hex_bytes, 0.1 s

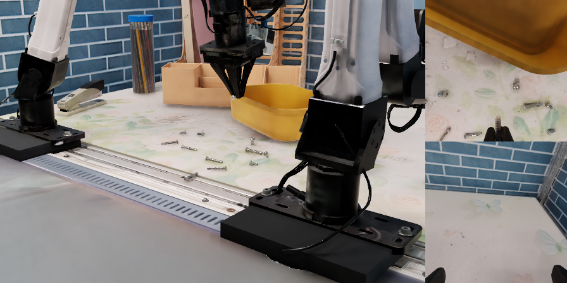R 392 174 849, 70 18 69, 71 -15 -68, 94. L 44 195 943, 13 98 13, 76 -2 -64, 3. Camera 296, 0 30 96, 100 0 0

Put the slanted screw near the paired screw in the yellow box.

8008008008008008000008B883F80B7EA80D859FFF
